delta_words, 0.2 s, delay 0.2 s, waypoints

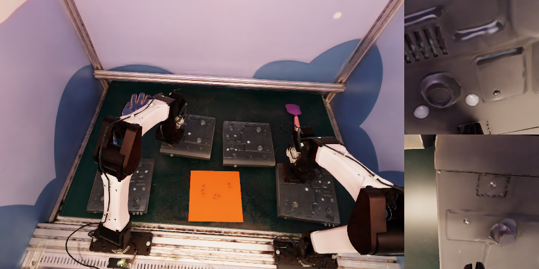R 340 776 307, -1 100 -2, 100 1 -6, 4. L -114 804 476, 0 100 -2, 93 0 -36, 4. Camera 851, 1 84 55, 100 -2 0

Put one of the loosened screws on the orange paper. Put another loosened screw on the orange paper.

R left 68 up 7 near 21 tipaway 1 ccw 5 close 4 L left 1 down 6 near 3 tipaway 0 close 4
